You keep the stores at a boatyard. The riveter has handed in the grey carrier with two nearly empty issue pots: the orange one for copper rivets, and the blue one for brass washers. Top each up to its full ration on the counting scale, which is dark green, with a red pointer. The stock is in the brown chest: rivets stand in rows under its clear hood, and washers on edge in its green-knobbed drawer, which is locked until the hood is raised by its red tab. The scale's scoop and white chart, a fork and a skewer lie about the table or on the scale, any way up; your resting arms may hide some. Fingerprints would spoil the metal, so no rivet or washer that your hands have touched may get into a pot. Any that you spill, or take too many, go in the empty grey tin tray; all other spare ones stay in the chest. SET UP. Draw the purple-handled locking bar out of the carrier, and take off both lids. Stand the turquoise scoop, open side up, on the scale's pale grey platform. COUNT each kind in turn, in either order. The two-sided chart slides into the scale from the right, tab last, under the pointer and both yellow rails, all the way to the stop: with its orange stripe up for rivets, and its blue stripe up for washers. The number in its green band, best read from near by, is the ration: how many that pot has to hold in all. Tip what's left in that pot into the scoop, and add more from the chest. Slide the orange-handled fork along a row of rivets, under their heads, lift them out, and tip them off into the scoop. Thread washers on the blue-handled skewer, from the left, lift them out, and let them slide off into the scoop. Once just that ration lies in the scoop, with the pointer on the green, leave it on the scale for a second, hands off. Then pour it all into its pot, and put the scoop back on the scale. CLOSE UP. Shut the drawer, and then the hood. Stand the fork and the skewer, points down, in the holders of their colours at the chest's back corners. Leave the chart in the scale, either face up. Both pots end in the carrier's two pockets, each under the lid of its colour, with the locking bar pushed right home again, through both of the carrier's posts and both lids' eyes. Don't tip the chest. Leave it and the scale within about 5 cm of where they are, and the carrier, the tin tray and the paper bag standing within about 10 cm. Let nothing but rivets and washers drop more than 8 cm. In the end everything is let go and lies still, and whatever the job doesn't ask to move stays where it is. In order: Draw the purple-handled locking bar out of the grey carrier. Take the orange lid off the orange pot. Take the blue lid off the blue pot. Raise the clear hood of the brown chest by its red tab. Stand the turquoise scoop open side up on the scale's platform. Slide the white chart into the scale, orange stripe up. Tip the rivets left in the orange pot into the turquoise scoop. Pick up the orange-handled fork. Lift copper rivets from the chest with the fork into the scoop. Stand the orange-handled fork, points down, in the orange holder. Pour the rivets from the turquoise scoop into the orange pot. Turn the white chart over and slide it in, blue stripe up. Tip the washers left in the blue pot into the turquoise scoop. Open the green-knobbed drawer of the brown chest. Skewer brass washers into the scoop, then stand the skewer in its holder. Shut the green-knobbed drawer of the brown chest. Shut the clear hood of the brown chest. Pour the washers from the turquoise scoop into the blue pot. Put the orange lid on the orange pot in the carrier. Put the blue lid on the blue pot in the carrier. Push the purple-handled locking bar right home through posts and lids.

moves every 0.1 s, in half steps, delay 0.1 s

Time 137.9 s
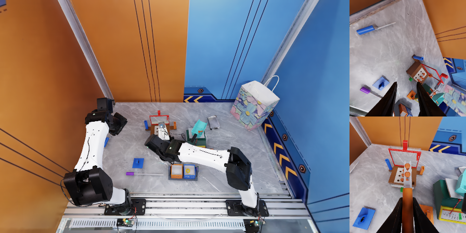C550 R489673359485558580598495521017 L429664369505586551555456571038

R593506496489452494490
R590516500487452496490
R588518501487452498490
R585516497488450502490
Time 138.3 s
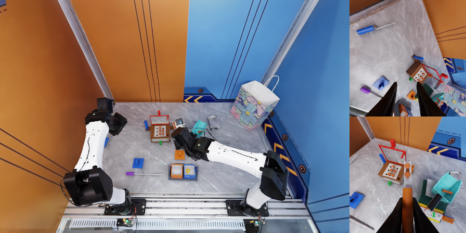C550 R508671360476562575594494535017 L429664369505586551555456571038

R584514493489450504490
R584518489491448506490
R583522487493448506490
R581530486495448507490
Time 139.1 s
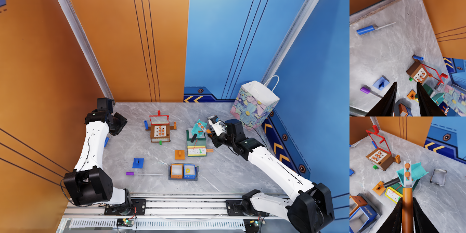C550 R550673363458564564582498557017 L429664369505586551555456571038

R527522493513460516490
R494512491511464514490
R475508489507468513490
R467506488504474511490
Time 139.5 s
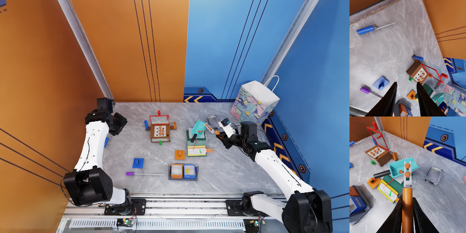C550 R560676363450560563578498563018 L429664369505586551555456571038

R471508489502480510490
R476512491500484508490
R478514492498486509490
R482514491497488507490
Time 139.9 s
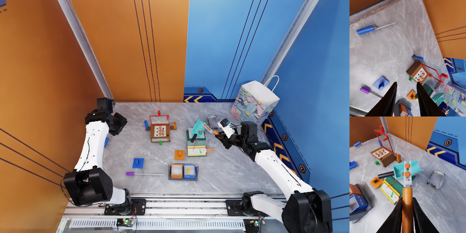C550 R558675363446557562574497567018 L429664369505586551555456571038

R487510495497490507490
R491510498497494505490
R496506499
R498504498
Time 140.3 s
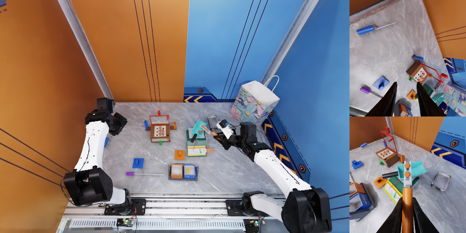C550 R556676362441556559570499571018 L429664369505586551555456571038

hold
hold
hold
R500500500487500486490
R496496501477500476490
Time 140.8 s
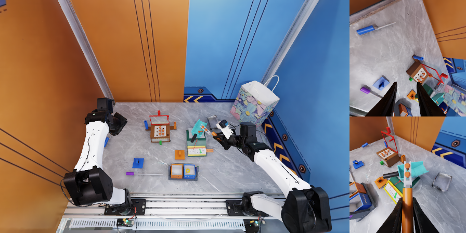C550 R556676362441556558570500571018 L429664369505586551555456571038

R497488505468500464490
R500484500465500458490
R507490494461504457490
R512500487458506455490
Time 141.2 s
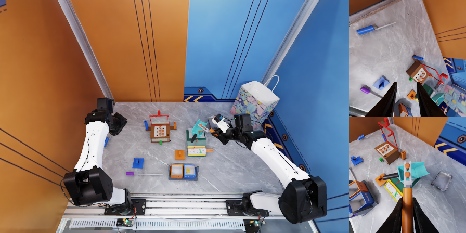C550 R553672365448569550569499573018 L429664369505586551555456571038

R513504483459506459490
R514504481464504462490
R516504480469504467490
R514502481471504469490
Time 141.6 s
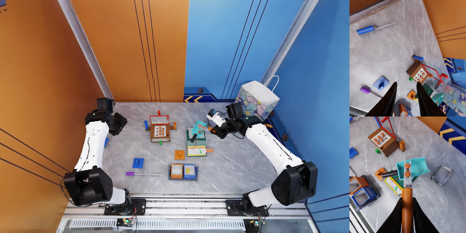C550 R551671367460583538569500573018 L429664369505586551555456571038

R511500484474504473490
R509496486476502474490
R509496486476504474490
R509494486476504474490
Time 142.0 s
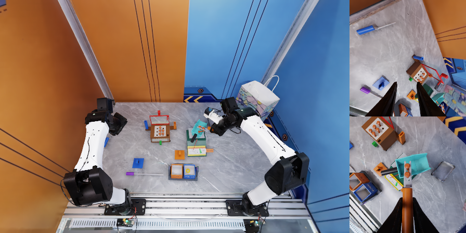C550 R551670368469590530568500573018 L429664369505586551555456571038

R509494486476504474490
R511496484476504474490
R513496483476504474490
R513496481476504474490
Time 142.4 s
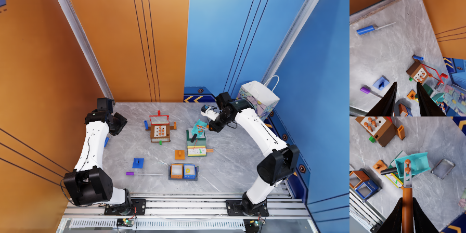C550 R549668369476594523568499573018 L429664369505586551555456571038

R513494481476504474490
R513496481474504473490
R516500476477504478490
R521504471482504481490
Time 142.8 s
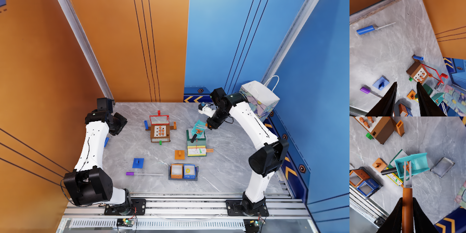C550 R548666371483597517568499573017 L429664369505586551555456571038

R524506467485504485490
R521502471487504486490
R516500478492502489490
R514500481492502489490
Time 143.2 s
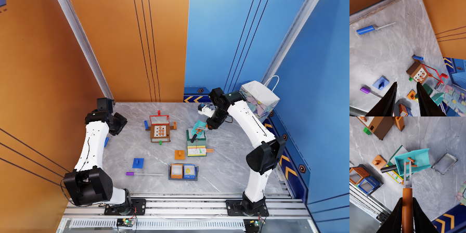C550 R549667370486598513569500573017 L429664369505586551555456571038

R511500485494502491490
R508500488494502493490
R505504493
R504504497
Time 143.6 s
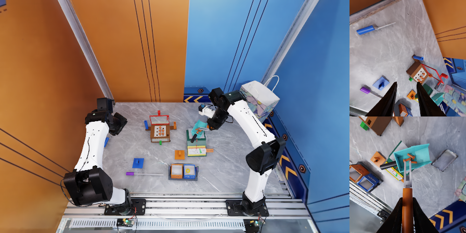C550 R550666368490599511569499572017 L429664369505586551555456571038

hold
hold
hold
hold
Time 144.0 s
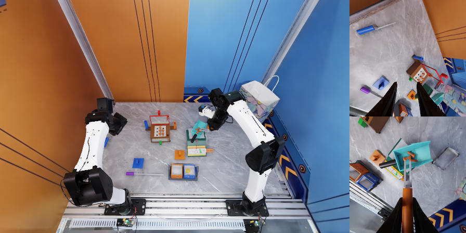C550 R550667368491599510570499572018 L429664369505586551555456571038

hold
R498474502
R496448501
R465454491509508506490
R439476469512516508490
R400514451517528513490
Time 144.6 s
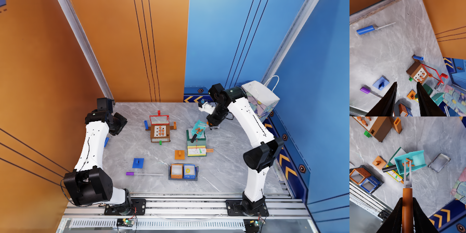C550 R546662368490599514571498570017 L429664369505586551555456571038

R374524452533540520490
R361526469546552525490
R353522489555562530490
R354528503557568531490
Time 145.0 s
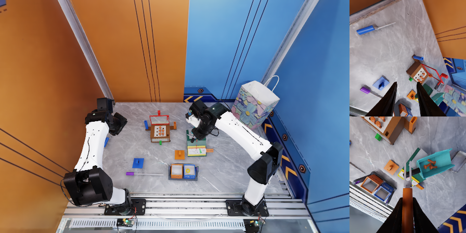C550 R527670356490597522578494562017 L429664369505586551555456571038

R356536503555570532490
R359536500553570532490
R359546498551568531490
R364550495549568529490
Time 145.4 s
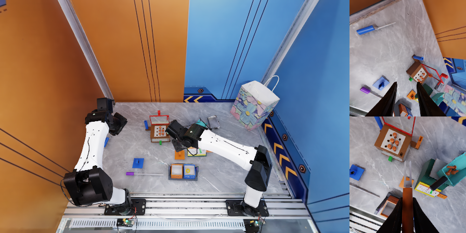C550 R500680349490587548593491537017 L429664369505586551555456571038

R368540494549566529490
R399524516542554528490
R440518535536544525490
R484516550526532517490
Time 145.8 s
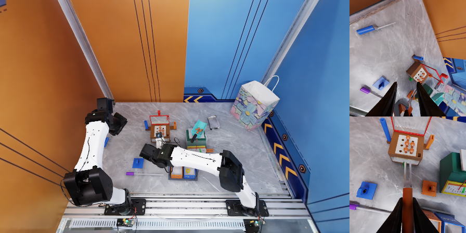C550 R481690344495579561598494517018 L429664369505586551555456571038

R504514562519524513490
R504504552516514509490
R506498538513510505490
R505500524511506502490
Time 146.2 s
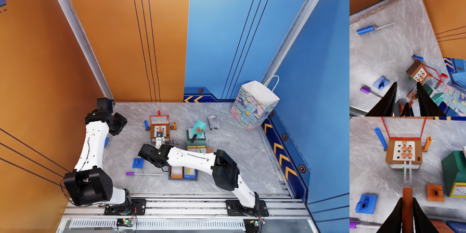C550 R480693350496575566600500507018 L429664369505586551555456571038

R507504515508504498490
R509504515508504498490
R509504513507504496490
R508504511507504496490
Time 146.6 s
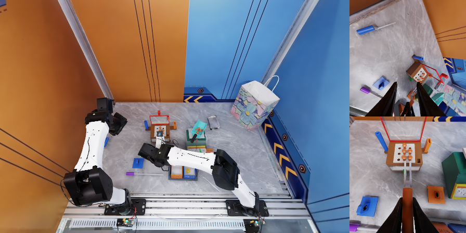C550 R480693350496574567600500506018 L429664369505586551555456571038

R506502509506504499490
R506502507
R503502504
hold
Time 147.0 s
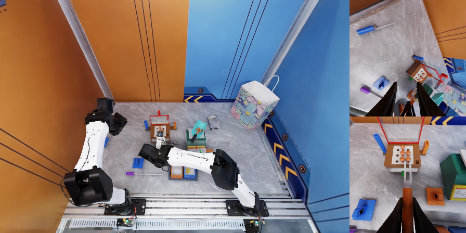C550 R481693351498572569600499505018 L429664369505586551555456571038

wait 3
R500510500
R500518502
R501528504
R499532504
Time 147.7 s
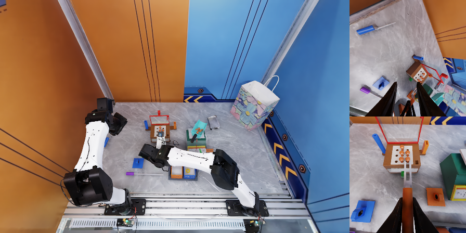C550 R481694352498572570600499504018 L429664369505586551555456571038

R498522502
R496510501
hold
R496498501
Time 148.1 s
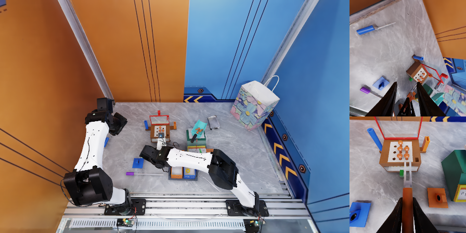C550 R481698352498572570600499504018 L429664369505586551555456571038

hold
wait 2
R499498504
R500498510
R499498515
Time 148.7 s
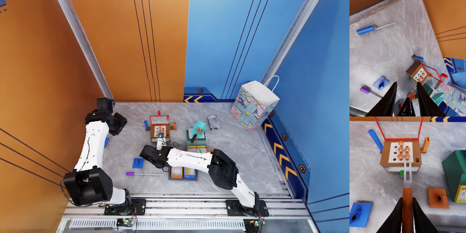C550 R481698353498572570600499504018 L429664369505586551555456571038

R497498517
R493500516
R491498516
R492496520
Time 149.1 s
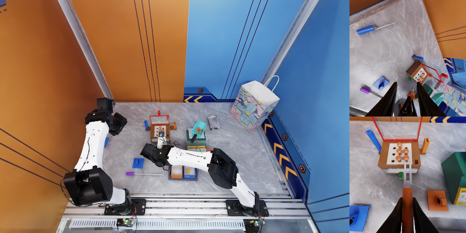C550 R481698355499572570600498504018 L429664369505586551555456571038

R495496524
R496496521
R497496523
R496496521
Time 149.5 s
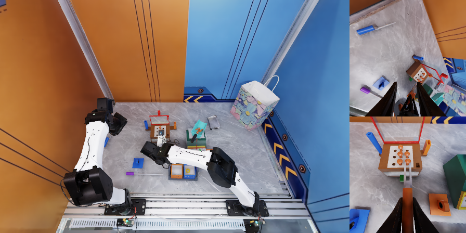C550 R481698357498571570600499504018 L429664369505586551555456571038

R498496519
R498496519
R498496519
R498496519
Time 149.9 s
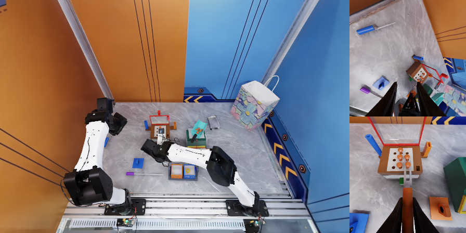C550 R481698360498571570600499504018 L429664369505586551555456571038

R498496519
R496496521
R496496519
R498496519
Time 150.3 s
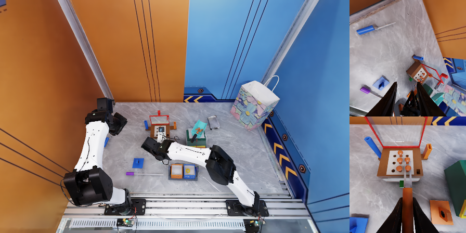C550 R481698363498571570600499504018 L429664369505586551555456571038

R498496519
R497496517
R496496513
R497496507
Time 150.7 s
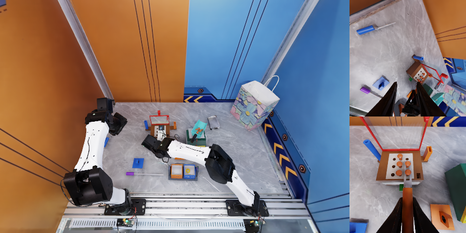C550 R481698366498571570600499504018 L429664369505586551555456571038

R498496502
R498496502
hold
hold
hold
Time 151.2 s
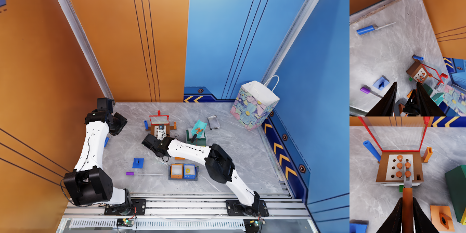C550 R481698366498571570600499504018 L429664369505586551555456571038

R497502496
R497502496
R497502496
hold
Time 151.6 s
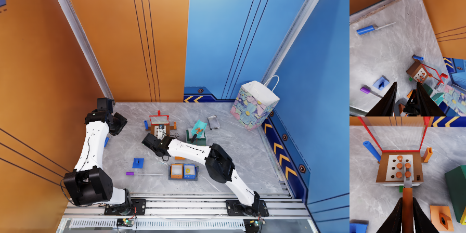C550 R481698366498572569600499504018 L429664369505586551555456571038

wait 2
R495496495504500499490
R494490491508498500490
R494490493508498500490
R497492496508500500490
R500490498506500501490
R502490500506502501490
R502490500506502501490
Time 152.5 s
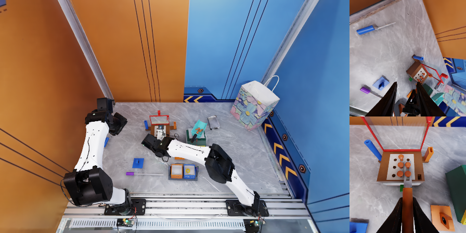C550 R480698366497572570600499505018 L429664369505586551555456571038

R502490500506502501490
R502492500
R500490498
R500488500
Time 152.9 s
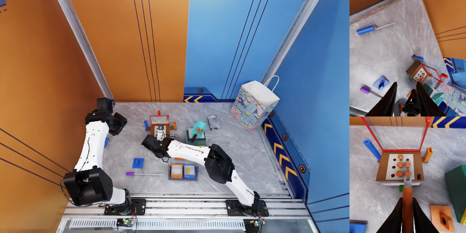C550 R480698366498571571600498504018 L429664369505586551555456571038

R500488500
R500488500
R500488500
R500488500
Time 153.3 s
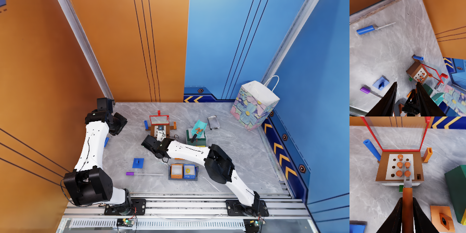C550 R480699366499570571600498504018 L429664369505586551555456571038

R500488500
R500488500
R498490500
R500496500
hold
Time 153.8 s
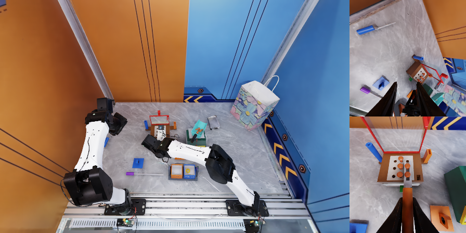C550 R480697366498570572600499504018 L429664369505586551555456571038

hold
R500488500508500500490
R500476500518500500490
R500462500529500500490
R496450503535500501490
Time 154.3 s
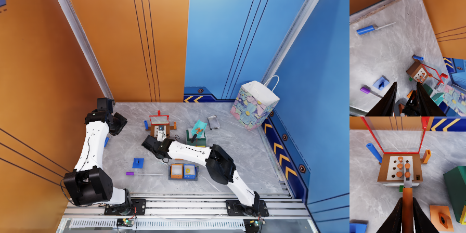C550 R481696365498567574600498504018 L429664369505586551555456571038

R496456509529500502490
R496468511521500502490
R496480513513502502490
R498490509508502500490
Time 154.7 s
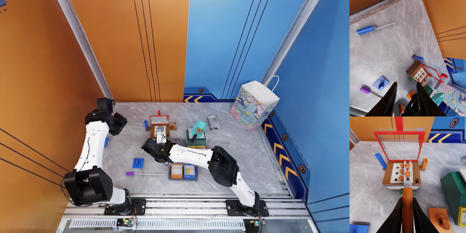C550 R480692365497558581600499505018 L429664369505586551555456571038

R499494506
R497494505
R499496504
hold
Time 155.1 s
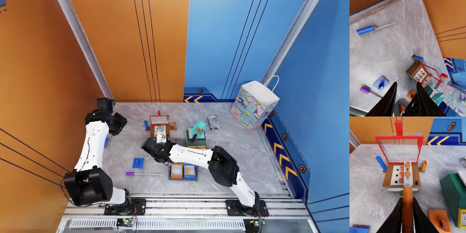C550 R480691365498556583600499504018 L429664369505586551555456571038

hold
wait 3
R509480486500498498490
R521458471502496498490
R537426450503496495490
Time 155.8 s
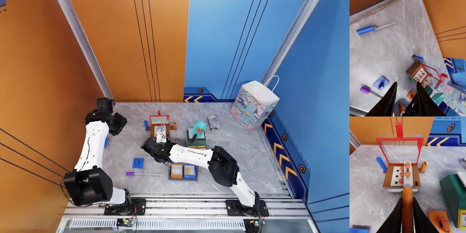C550 R481690365497556583600498504018 L429664369505586551555456571038

R548396435507494493490
R561386429507494493490
R574396430506496491490
R598424439506498489490
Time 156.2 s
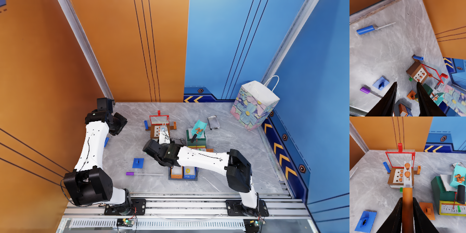C550 R486673355493552585600499508018 L429664369505586551555456571038

R614448448504498487490
R631474472499498496490
R636482495495498507490
R624480526488494523490
